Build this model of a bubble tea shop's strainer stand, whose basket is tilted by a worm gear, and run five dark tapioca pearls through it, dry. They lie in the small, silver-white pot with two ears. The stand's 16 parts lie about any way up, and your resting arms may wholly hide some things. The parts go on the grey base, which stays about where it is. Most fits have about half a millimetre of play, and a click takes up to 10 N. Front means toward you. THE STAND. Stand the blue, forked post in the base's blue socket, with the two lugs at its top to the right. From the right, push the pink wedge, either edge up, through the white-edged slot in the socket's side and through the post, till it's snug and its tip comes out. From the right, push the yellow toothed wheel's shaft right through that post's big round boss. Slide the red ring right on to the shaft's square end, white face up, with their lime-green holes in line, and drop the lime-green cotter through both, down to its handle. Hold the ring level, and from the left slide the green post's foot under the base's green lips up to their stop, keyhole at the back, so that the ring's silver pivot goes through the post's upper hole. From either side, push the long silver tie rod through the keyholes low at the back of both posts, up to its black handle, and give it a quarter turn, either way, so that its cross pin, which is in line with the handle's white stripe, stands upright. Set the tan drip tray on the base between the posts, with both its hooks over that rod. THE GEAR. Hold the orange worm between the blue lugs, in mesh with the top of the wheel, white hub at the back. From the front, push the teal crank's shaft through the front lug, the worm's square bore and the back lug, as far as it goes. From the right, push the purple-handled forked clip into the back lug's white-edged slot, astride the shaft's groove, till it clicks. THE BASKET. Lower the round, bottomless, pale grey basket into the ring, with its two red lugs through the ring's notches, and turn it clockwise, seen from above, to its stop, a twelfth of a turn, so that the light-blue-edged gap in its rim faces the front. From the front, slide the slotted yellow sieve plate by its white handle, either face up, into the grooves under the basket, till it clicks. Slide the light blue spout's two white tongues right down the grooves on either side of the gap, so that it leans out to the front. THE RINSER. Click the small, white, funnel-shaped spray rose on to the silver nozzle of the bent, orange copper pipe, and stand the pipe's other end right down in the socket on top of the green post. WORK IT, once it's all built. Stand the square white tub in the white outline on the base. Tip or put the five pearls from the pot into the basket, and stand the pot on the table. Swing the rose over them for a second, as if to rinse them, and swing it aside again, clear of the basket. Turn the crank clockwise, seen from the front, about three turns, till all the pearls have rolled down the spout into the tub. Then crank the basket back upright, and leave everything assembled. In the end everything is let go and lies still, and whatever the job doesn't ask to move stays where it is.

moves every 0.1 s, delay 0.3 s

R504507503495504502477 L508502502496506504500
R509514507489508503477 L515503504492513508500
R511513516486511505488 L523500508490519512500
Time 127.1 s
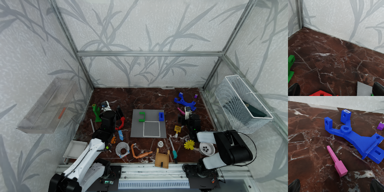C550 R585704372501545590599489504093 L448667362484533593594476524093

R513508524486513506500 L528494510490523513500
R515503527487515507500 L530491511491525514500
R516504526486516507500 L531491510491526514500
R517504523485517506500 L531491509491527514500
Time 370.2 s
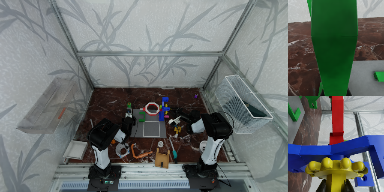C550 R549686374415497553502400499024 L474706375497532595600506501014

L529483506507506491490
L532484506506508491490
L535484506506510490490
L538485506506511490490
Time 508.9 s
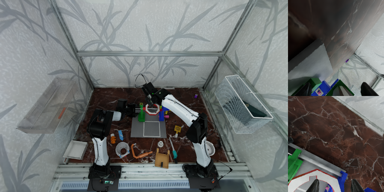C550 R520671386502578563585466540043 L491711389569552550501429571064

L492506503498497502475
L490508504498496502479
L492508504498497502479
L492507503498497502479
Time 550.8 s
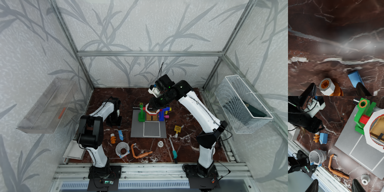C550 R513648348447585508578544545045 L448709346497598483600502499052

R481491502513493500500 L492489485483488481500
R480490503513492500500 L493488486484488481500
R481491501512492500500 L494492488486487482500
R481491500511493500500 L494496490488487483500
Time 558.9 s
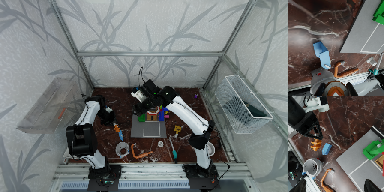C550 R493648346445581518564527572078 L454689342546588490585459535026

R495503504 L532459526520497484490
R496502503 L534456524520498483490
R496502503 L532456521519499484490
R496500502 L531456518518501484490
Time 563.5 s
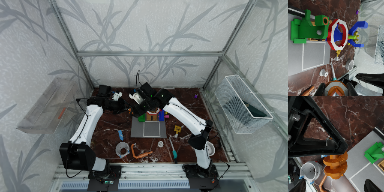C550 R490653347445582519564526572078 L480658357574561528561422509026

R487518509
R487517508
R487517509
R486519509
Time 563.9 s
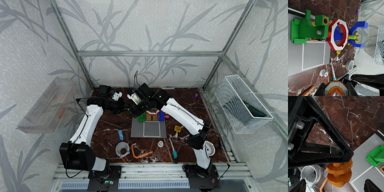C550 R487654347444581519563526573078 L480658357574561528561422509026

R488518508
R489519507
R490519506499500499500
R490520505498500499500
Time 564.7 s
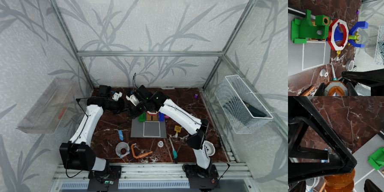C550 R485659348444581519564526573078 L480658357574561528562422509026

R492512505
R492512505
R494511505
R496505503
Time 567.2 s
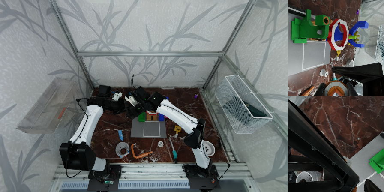C550 R482662350445581519564527572078 L480658357574561528562422509026

R499501500500500500461
R498501500500500500463
R498501500500500500463
R499501500500500500463
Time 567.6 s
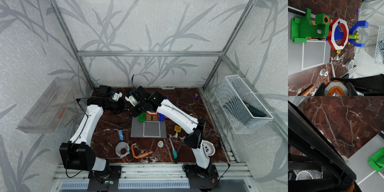C550 R483662350446582519564526572037 L480658356574561527561422510026

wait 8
L500500501500500500522
L500500500500500500522
L500500497499501499520
R500500502 L501500493497502499500
R500501502 L494493488497503498500
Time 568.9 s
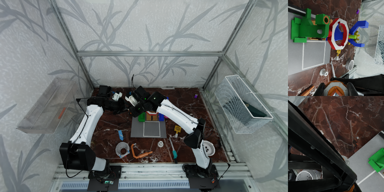C550 R483662350446582519564526572037 L480658356574561527561422510027

R501500502 L486487483496504498500
R501499502 L479479486499502498500
R501498502 L476472491502500499500
R501498502 L486479491
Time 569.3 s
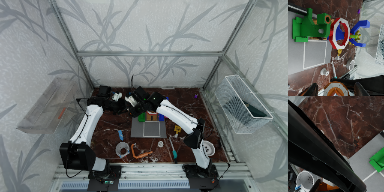C550 R482663349446582519565526572037 L479658356573563526562422510047

R501498502 L495486491500503498500
R501499501 L502493490498504497500
L502493492498503497500
L502492494499503496500
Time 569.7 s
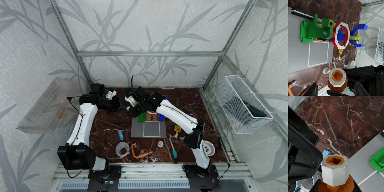C550 R482663349446582519565526572037 L472653355572563530563423511047

L502491495500502496500
L502492496500502497500
L502495497
L501497498
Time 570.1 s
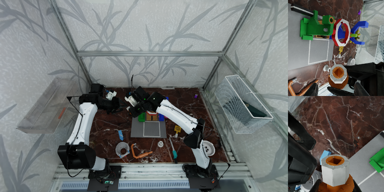C550 R482662349446582519564526572037 L472653354572564527563423511047

hold
hold
hold
hold
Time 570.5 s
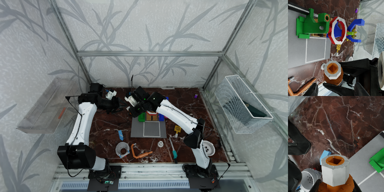C550 R482662349446582519564526572037 L473651353574561526561422509047

R509493495499499499490 L492498494498500501516
R516486491498498498490 L484495488496501503516
R523479491498497499490 L487497491493499505508
R527472494500497501490 L495503495491497507500
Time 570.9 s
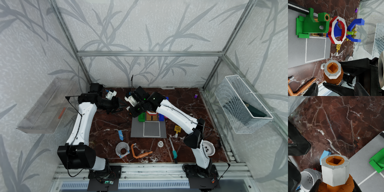C550 R482662349446582519564526572037 L472651353574562526561422510050

R534466503502498504490 L510516498488497511500
R538461508505498506490 L518526502486495515500
R535465507505498506490 L519526504488495515500
R537474506505498505490 L519526506490493516500
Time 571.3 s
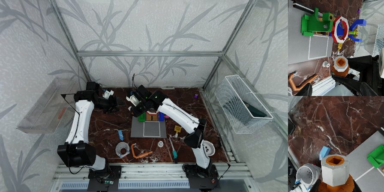C550 R486660349446583516563527573037 L469649352572565524563424514062

R537481505504497504490 L519525506492492517500
R541484506504497504490 L523526505493492518500
R529483504504497504490 L516519506495493514500
R530482502505498504490 L516519505497491514500
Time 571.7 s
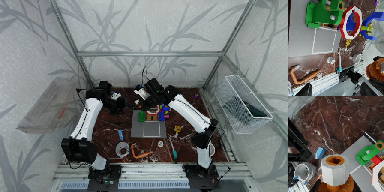C550 R498651354442579521562526574037 L478657351564576514572435522062

R533483499505498504490 L520519504498490515500
R540484497505498504490 L527522501499491517500
R532484499505499504490 L522519502499492514500
R532483498506499505490 L519519503501490514500
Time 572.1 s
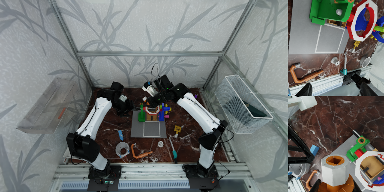C550 R509649358441577523562526574037 L486663350554584510580446527062

R533486495506498504490 L521517502503489514500
R539489493506498504490 L528518498504490515500
R531488495506498504490 L522515499504491512500
R530488492507498504490 L520514500506490511500
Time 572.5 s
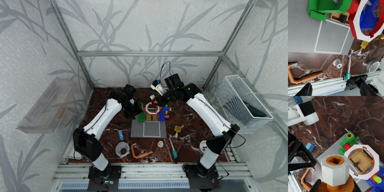C550 R520646360439575527562524574037 L495668347543590508585457530062

R531490489507497504490 L521512499509488511500
R537493487507498504490 L528514494510489511500
R530492490506499503490 L523513495508491509500
R528492487508498503490 L521514496509490508500
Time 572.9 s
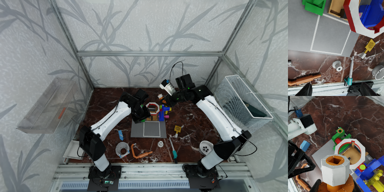C550 R531644360438572531563522574037 L504673344534594508588465531062

R528495484509497503490 L521513495510488508500
R535499480509498503490 L527514490512489508500
R528496485508499503490 L522513491510491507500
R525496482509499503490 L520511492512490505500
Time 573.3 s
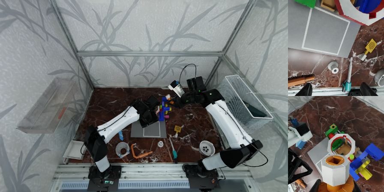C550 R543644358437568537563518575037 L515676339527595516590470532062

R525501480509499503490 L520509491513489503500
R531507476509500502490 L524510486515489503500
R525503481508500502490 L520512487512491503500
R520504480509499501490 L518514487513491502500
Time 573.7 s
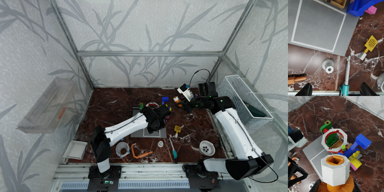C550 R555644354437564543565513575037 L525679332522595523590472532062

R519508478510499501490 L518513486514490500500
R523514473510500501490 L521512482515490499500
R519509478509500501490 L518510485513491499500
R512508481507500501490 L517511484513491497500
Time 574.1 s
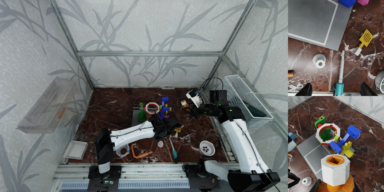C550 R564646349439561551568508573037 L533681325521593530590470531062

R509511484504501501490 L515512483514491496500
R510517482502503501490 L517514479515491495500
R508513486 L514512484513492496500
R502506490 L512513483513493495500
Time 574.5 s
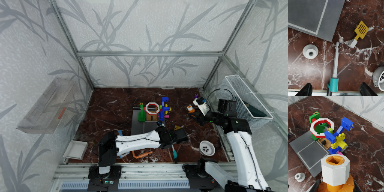C550 R573650342442556559572501570037 L541685315523589539588464530062

R497502495 L510513481513493493500
R496502496 L511515477514493493500
R496503496 L510512479512494493500
R496503496 L509515481511496494500
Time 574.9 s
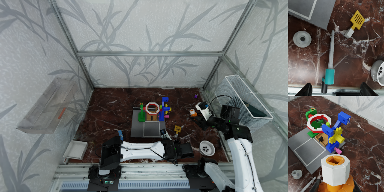C550 R576653339445555563574498567037 L547689306526585546586458529062

R496503496 L504516487510496496500
R497502496 L503517489510497497500
R498501498 L501513494509497498500
R499501498 L501513498507498499500
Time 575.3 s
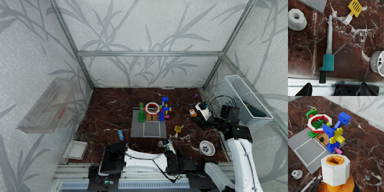C550 R576653339444555562574498568037 L551694296531581550584452525062

R499502499 L501512504506499500500
R500501499 L500512506506499500500
L497513508506499501500
L496512510506498502500
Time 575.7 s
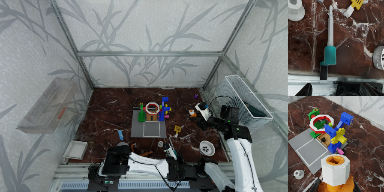C550 R575654339443554561573500568037 L553698292533579552584450523062

L496511512506498502500
L495511513506497503500
L494512514506497503500
L494511513506497503500
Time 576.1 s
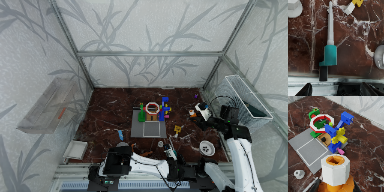C550 R575654338443554561573500568037 L554701292534579552584450522062

L494509511506498503500
L494506509505498502500
L493505507505498502500
L493505507505498502500
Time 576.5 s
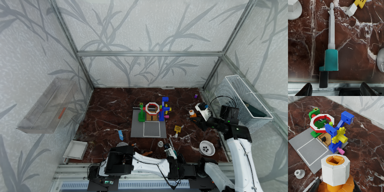C550 R575654338443555561573500568037 L554703294532579552584450523062

L493504507505498502500
L493504507505498502500
L494503507505498502500
L497501506504499501500
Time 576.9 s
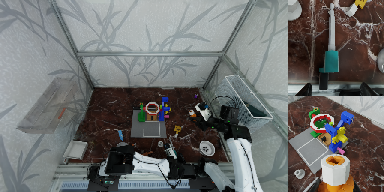C550 R575654338443555561573500568037 L554704294532579552584451523062

L498500504503499501500
L499500502
hold
hold
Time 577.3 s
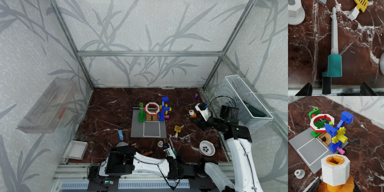C550 R575654338443555561573500568037 L552705295531578555584451522062

hold
hold
hold
L504503501498501499500
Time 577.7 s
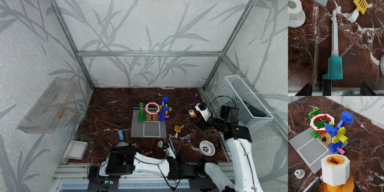C550 R575654338443555561573500568037 L552705296530577557584451522062

L507507503496501498500
L508511506497501499500
L509514507497501499500
L507511503498502499500
L508510502498502499500
L507509501497502498500
L506511502497502499500
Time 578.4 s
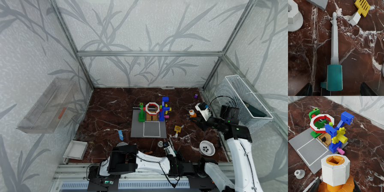C550 R575654338443554561573500568037 L553708299529577557584451523062

L505509500497502499500
L503509500497502500500
L501510499
L500512501498501501500
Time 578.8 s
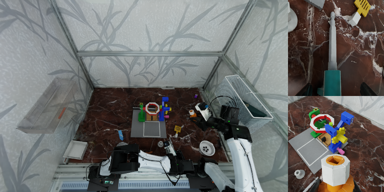C550 R575654338443554561573500568037 L555709301530577557584450523062

L500512501
L500510499
L501507498
L501504498
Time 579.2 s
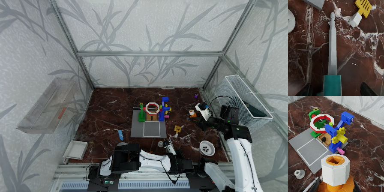C550 R575654338443554561573500568037 L555711302529577557584451523062

L501504497
L500504497
L500504497
L500504497
